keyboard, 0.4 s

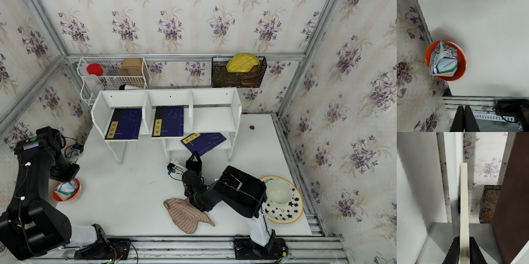R -14 733 492, 7 2 100, -1 -100 2, 9. L -506 681 344, -23 97 4, 95 24 -20, 0. Camera 864, 0 76 65, 100 0 0

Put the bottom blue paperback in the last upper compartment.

R> r10 s9 i1 x9
